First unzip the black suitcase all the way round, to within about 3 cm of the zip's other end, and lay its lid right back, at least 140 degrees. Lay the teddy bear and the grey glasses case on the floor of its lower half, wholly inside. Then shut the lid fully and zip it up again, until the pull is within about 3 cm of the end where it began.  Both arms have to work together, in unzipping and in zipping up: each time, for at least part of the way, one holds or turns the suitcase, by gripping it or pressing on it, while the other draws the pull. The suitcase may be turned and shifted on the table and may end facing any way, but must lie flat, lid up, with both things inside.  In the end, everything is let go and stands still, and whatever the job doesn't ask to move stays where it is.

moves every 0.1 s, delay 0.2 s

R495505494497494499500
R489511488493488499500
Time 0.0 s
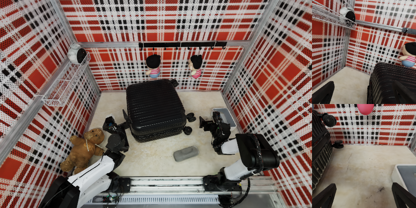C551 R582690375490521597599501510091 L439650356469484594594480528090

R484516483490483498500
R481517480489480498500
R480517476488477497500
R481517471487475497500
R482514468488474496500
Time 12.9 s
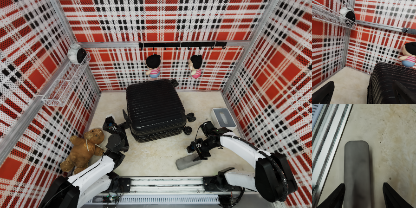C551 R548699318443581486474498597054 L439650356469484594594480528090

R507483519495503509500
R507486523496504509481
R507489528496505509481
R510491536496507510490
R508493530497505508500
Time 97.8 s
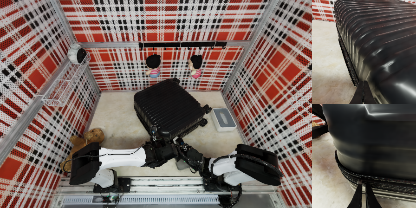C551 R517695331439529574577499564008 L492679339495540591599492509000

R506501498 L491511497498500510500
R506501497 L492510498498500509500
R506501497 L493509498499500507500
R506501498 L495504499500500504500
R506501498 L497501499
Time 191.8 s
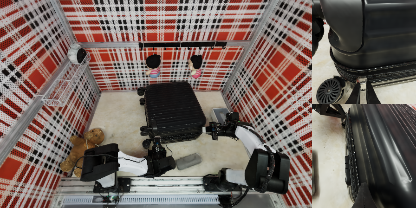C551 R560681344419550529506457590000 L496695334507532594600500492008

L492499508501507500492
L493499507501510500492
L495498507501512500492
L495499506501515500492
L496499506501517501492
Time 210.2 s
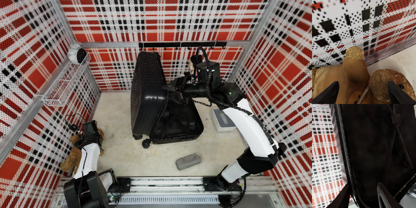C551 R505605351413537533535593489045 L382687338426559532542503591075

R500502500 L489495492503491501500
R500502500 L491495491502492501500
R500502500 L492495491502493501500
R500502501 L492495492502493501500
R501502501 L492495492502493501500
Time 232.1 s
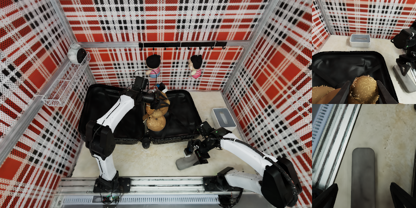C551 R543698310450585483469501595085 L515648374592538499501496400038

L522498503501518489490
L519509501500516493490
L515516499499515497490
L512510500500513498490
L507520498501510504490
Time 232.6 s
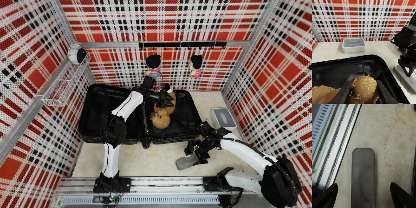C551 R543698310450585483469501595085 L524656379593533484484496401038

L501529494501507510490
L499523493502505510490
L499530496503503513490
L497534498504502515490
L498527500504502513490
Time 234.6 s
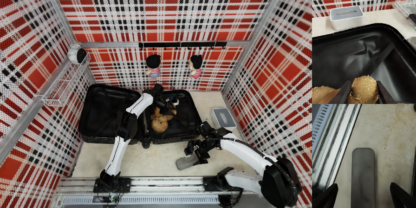C551 R543698311450585483469501595085 L528684381579557480476500403038

L498502495
L499501495
L499500496497500499490
L499500496497500499490
L499499497497500499490
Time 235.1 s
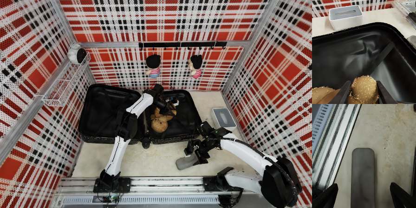C551 R543698311450585483469500595085 L527685380579558480475501403038

L499498497497500500490
L499498497497499500490
L500498497
L500498497
L499498498
L499498498497499500490
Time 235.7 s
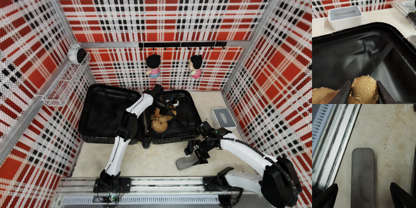C551 R543698311450585483469500595085 L528685380580557480474501403038

L500498498
L500498497
L500498498
L499498498
L499499498
L499499498
L499499498
L499499498
L499500498
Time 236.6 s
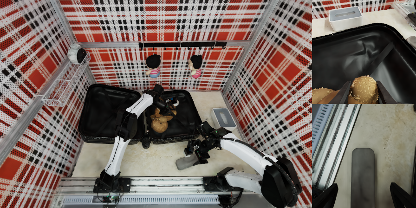C551 R543698311450585483469500595085 L528685380580556479475500403038

L499500498
hold
hold
hold
hold
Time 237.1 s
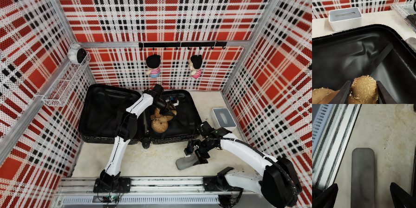C551 R543698311450585483469500595085 L528684380580556479475499403038

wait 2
R502514501 L500502500500500501526
R504527502 L500502500500500501526
R505535502500501499500 L500501501501500501523
R502534504 L502499508508502498500
R500529508504499501500 L497494512510502497500
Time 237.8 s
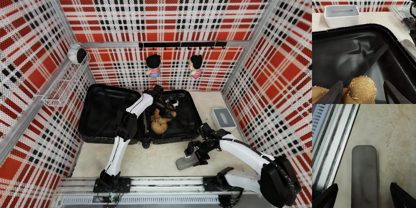C551 R545705309451585481470504595085 L526685377578557475477489403063

R499528509505499502500 L491490513510502497500
R499527509505499502500 L486485513509502498500
R498526508504499501500 L481480515508502498500
R497516508504499501500 L479477515508502498500
R497508508504499501500 L480483511506502498500
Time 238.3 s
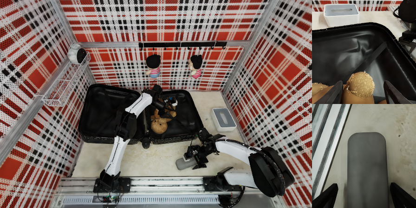C551 R546716309451585481471504596085 L523682378578557476476491403063

R497502506504499501500 L485494507503502499500
R499501503 L488499504502503500500
L491497505503503499500
L493499507503503499500
L492504507
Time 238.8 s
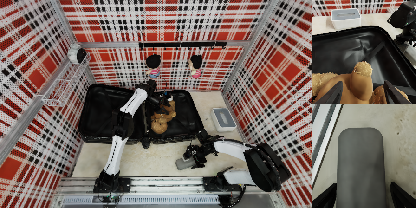C551 R545718311449585484471500596085 L517674380579557477476494403063

L492506508
L492507507501502500500
L493505508
L495506508
L497509507
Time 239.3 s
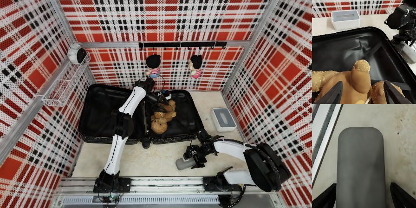C551 R545718311450585484470500595085 L514671381579557477476493403063

L499511506
L500511507
L501511508503501499500
L500511508503501499500
L500510508
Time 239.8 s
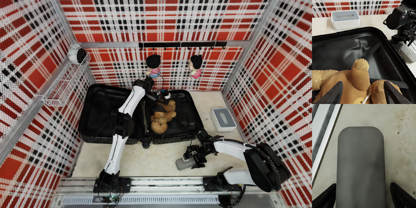C551 R545718311450585484470500595085 L513670380579557476476493403063

L500509506
L500506504
L501502502
hold
hold
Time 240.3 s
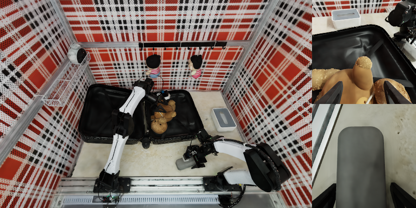C551 R545718311450585484470500595085 L513673382579557476475495403063

hold
hold
R500500500499500500465
R500500500500500500465
R500500500500500500481
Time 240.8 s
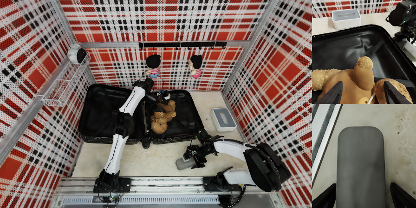C551 R545718311450585484470500595070 L513673382579557477475495403063

R499500501500500500491
R499500501500500500491
R499500501500500500491
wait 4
R502486495497501499490 L496498501501495501500
R505472490494502498490 L491497503501490501500
R504472490494502498490 L492491503503490501500
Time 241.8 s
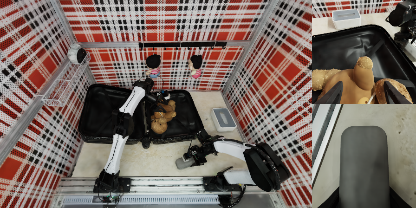C551 R545718311450585484470501595060 L513675382579557476475494403063

R501464498496506501490 L488475505508488501495
R499461503496510502490 L484470504509487502495
R499468503497509502490 L485476502506489502500
R497465511499515505490 L482479501504486503495
R497464514498520506490 L480484499503484504500
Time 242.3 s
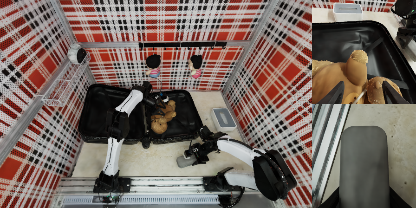C551 R546707312450585485476503597060 L509676378579558482487487402059

R497469512498517506490 L482487498502486505500
R494465518500519507490 L479480498503483504495
R494464520500521508490 L476478496502479504495
R494460526501525508490 L470481486498475505492
R493457531503527509490 L469477485498473505495
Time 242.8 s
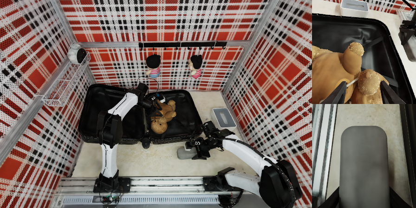C551 R547699318446584496497503600060 L503675373579561491504480402050

R493460533503528508490 L472477486498472504492
R495463534504529507490 L472480486497471503495
R496466538505530506490 L473483486496471503492
R497466540507530506490 L473483486495470502495
R498467542508530505490 L474483485495470502493
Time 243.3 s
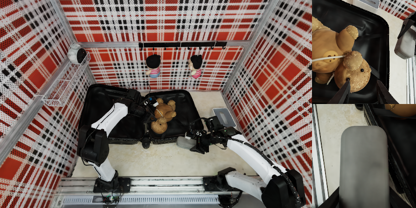C551 R546689327444582514530504595060 L492671360576565507533471410038

R497467542508529505490 L474484484495470502495
R498467543509529505490 L474485483495470502493
R499468545509529505490 L474487483495470503500
R499471546508530505490 L474489481494470503494
R499472546508530505490 L473491480493470503500
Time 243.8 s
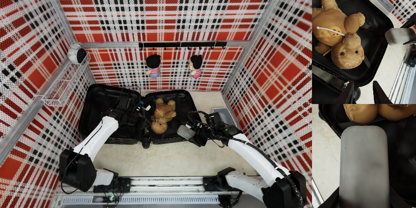C551 R547683338452582533561503580060 L483668349570568522560462429027

R499472546509530505490 L472494477492470504493
R499471547510530505490 L471496476492470504495
R498472548510530504490 L470497476492470505493
R497472548510530504490 L468499476492470505495
R495475548510531503490 L466500477492470505493
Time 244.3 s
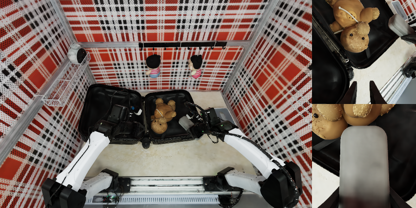C551 R548681350467583545583503555060 L475665338559573535579457456017

R493476548510531503490 L465502477491470505500
R488480548510529503490 L464503477491471506500
R485481548509528503490 L463504477492472506500
R483489544509523503490 L461506478492473505495
R482495539509518504490 L461506478493473505495
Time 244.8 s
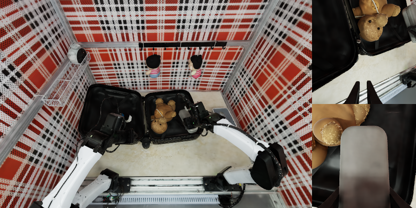C551 R545682363486585552596500527060 L465665327545580540589456487010

R487508529507512504490 L461508479493475504500
R489516523507507504490 L460509481494476503500
R491507520508504504490 L467507488497481503500
R493513516507503504490 L471507489498485503496
R494518514506502503490 L473506490500487502500
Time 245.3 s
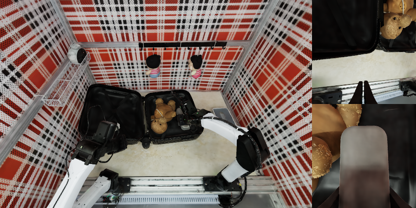C551 R541692370493586551599500514060 L453668319533584543589457516001

R495516513505502503490 L475506493500488502500
R496519512504502502490 L477506493502491501500
R496519513505502503490 L479505493503494501500
R495516513506501503490 L477506494504493501500
R496515511506501503490 L480506494505496501500
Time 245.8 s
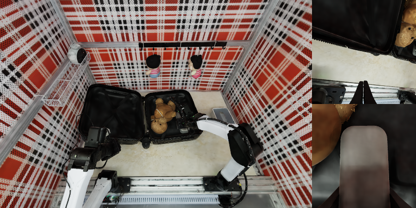C551 R541703370495588548599498514060 L444671316527585546583456534000

R495510511506501503490 L482506495506498501500
R496508510506501503490 L482506495506498501500
R496503510505501503490 L482506496508499501500
R497502508504501502490 L483506497509499501500
R498500506503501501490 L483508499509499501500
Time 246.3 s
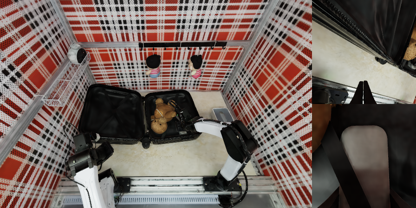C551 R541711370494587548599499514060 L434675315521582553574451547000

R499500505503501501490 L483508500509500500500
R500500505 L480509501509499500500
R500500505 L478508501510497500500
R500500504 L476509502512497500500
R500499503 L473510502514495500500
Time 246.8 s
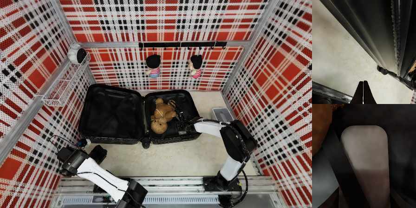C551 R540711370494587549599499514060 L424680314517576562563443553000

R501499502 L469512503516494499500
R501499502 L466513503518492499500
R501498502 L465513503519492498500
R501498501 L466512503519492499500
R501498501 L474507503514496503500
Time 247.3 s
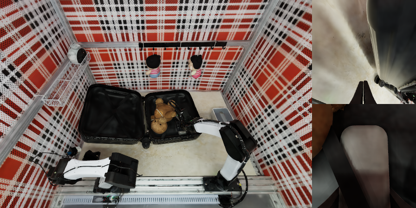C551 R540711371493586550599500514060 L413687314516562577545426550000

R501498501 L477505503513496503500
R501498501 L480503503512496503500
R501498501 L481505502512496500500
R501498501 L486504502509497501500
L488503501508497500500
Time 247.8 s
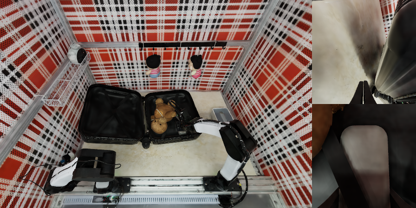C551 R540711371494586550599499513060 L404691315514547587533415540000

L491503500506497499500
L493504500506498497500
L495504500505498496500
L495504500505498496500
L494504499505498495500
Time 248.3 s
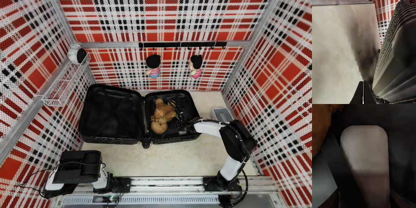C551 R541711371494586551599499513060 L401694316514539591526410534000

L496502499503498497500
L497500499
L498497499
L499497499
L499497499
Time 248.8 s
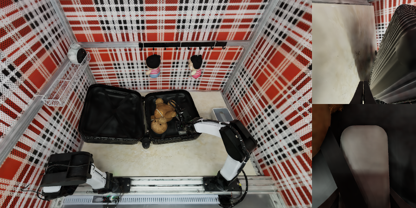C551 R541711371494586551599499513060 L400696316514534593520407531000

L499497499
L500497499
L500497500
L500497500
L500498500
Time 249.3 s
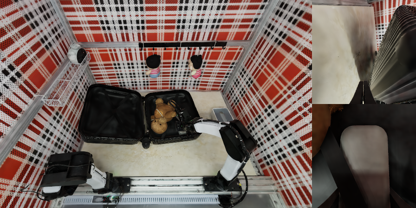C551 R541711371494586551599499513060 L399696316513535593521407532000

hold
hold
hold
hold
hold
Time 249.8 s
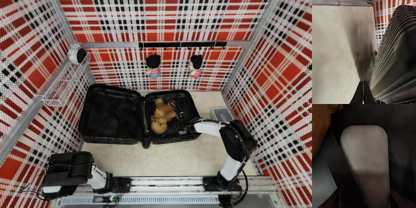C551 R541711371494586550599499513060 L399695316513534593521407531000

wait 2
R499499500500500500508 L492499511503498499500
R499498500 L483498523506495498500
R499498500500500500514 L483497532508495499500
R499498501500500500513 L485495535508496499500
R502489496498500499508 L489495529508496499500
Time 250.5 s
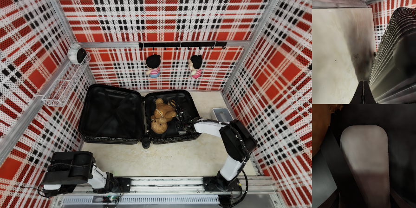C551 R541711371494586550599499513064 L397695321513532594521407529000

R505481491495500498500 L488494524507497500500
R506469490495500497500 L488493521507497500500
R506463490495500497500 L488492520506498501500
R505462491495500497500 L491491519506499502500
R505464490495499497500 L493490516506499502500
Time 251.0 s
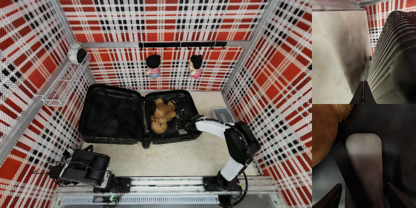C551 R541701371494586550599499513072 L397694330512526596518405523000

R505469490495499497500 L495491514506499503500
R503469492498498498500 L499489511507501503500
R501467494501496499500 L503487508508503503500
R498465496503495499500 L505485506509504504500
R495461496508492501486 L511485503510506501500
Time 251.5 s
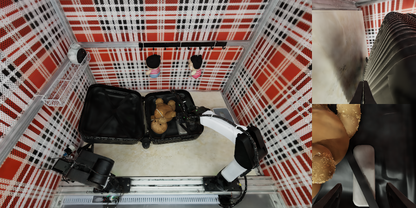C551 R541685371494586551599499513072 L398692335513520597516403518000

R492460496513489502486 L515486502509507498500
R493472496511490501492 L513489501508505499500
R490474493513487502486 L513481500505505498500
R488478491514485502486 L513473500502504497500
R487476487515482504480 L510460500501504499500
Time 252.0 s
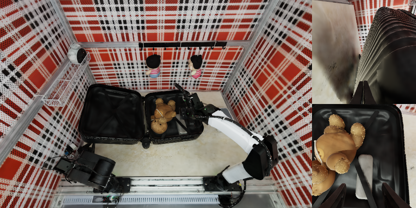C551 R540668371486576563598500521053 L402689335519512597511401510000

R485468486518481506487 L510452501502506501500
R483464487519480508481 L512447503503508502500
R482465487519480508487 L513446503502508502500
R481466487518480508482 L515443504501507503500
R482466487518480509488 L516439505501506503500
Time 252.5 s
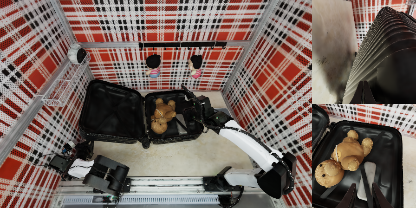C551 R539655364469560573592500539021 L404676335521516596508401515000

R482466487518480510485 L519436506500503504500
R482465486518480511492 L521435507500500503500
R484464486518480512500 L524436507499497503500
R484462486518480513500 L526437508500495502500
R485462485517480514500 L528440508501495502500
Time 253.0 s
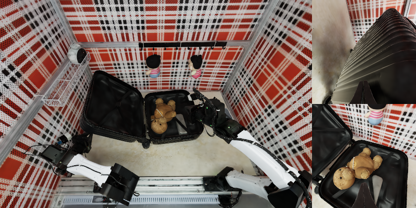C551 R536641358447539576582500557000 L410657336520524595513403521000

R484461484517480514500 L530443508502496502500
R488467486515483513500 L531447508504498503500
R492472488513486511500 L531451508505500503500
R493483492509489508500 L520464506506500502500
R493492496506492505500 L518468505506500501500
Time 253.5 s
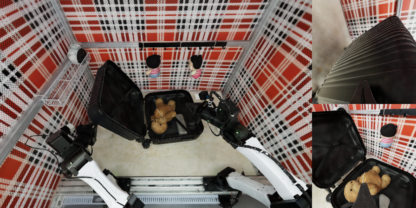C551 R534627353430515570571500570000 L423639337515527595517405525000

R492499498503494503500 L518470505506501502500
R494503500501496501500 L524464506507503503500
R495504501 L526462506508503503500
R496504501 L523466506508502501500
R496505502 L521468507508501500500
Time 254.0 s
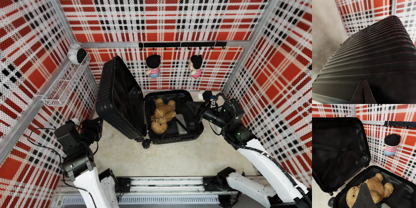C551 R533624351426509567567498574000 L432632338518528594520405524000

R497505502 L518470508508500500500
R498504503 L518469508508500499500
R499503502 L519469509508500499500
R500502501 L519469509508499498500
L521469509509499498500
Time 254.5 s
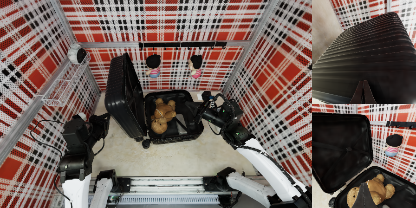C551 R532625352425508566566498575000 L442626339523528593524405522000

L522470510509499497500
L523470511509498496500
L524469512509498495500
L530468513510499494500
L535468514510500492500
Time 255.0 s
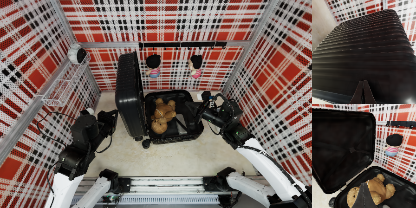C551 R532625352425508566566499575000 L453621339527527592528406519000

L527471512509498492500
L529472512509499491500
L533473512508500491500
L527474511508499491500
L533475511508501491500
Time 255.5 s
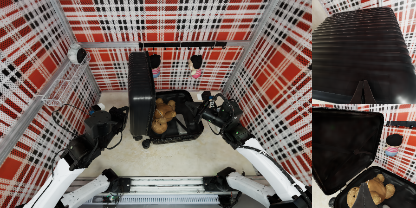C551 R532625352425509566566499575000 L465618341532525591529406516000

L535476511508501490500
L537478510507501490500
L538479510507501490500
L534480510506500490500
L531481509506499490500
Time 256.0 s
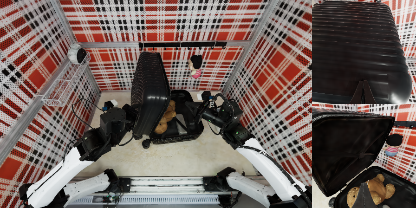C551 R532625352425509566566499575000 L479617343539524589530406512000

L529484509506498490500
L526486508506497491500
L522484508506496490500
L518484508505495490500
L514483508505495490500
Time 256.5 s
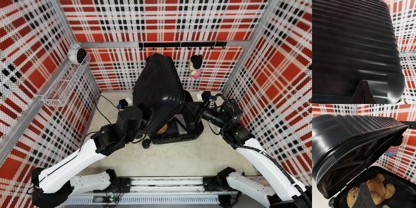C551 R532625352425509566566499575000 L492619344543524587532406511000

L511482507505495490500
L508480506505495490500
L508480506505495490500
L507480506505495490500
L508481506505495490500
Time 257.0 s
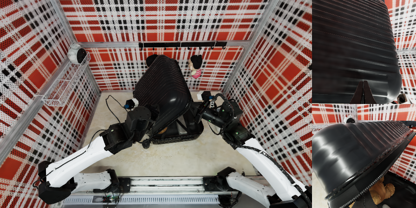C551 R533625352425509566566499575000 L498621345544526586533406511000

L507482506505495490500
L507482505505496490500
R499498499 L506483505505496490500
R499498499 L505484505504497491500
R499498500 L505484505504497491500
